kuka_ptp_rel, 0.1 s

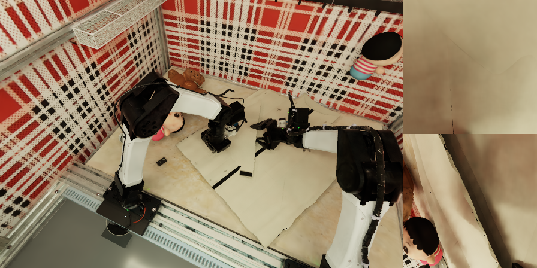R joints 22 125 75 2 -42 62, 432 -12 44, 21 80 -56, -30 -49 -82, 59. L joints -33 113 74 -50 -2 -4, 298 117 22, 1 1 -100, -48 -88 -2, 0. Camera -116 -7 700, 55 24 -80, 40 -92 0

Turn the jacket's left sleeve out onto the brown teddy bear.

R: PTP_REL {A1 0.12, A2 0.22, A3 2.21, A4 -2.97, A5 0.49, A6 0.21}
R: GRIP(59.8)
